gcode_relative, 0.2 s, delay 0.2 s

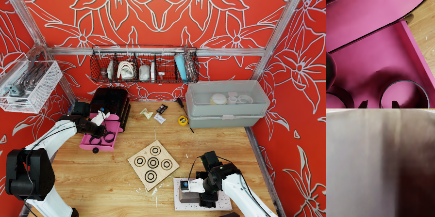R 143 -218 65, -1 25 -97, 100 2 0, 91. L 421 262 121, 41 -24 -88, -49 -87 1, 22. Camera -74 -65 877, 66 2 -75, 2 -100 -1

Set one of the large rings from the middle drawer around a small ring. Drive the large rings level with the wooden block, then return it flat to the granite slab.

T1 G91 G1 X0.0 Y0.0 Z0.0 A0.0 B0.0 C0.0 S92.3
T2 G91 G1 X0.3 Y0.0 Z-5.6 A0.0 B0.0 C0.0 S21.5
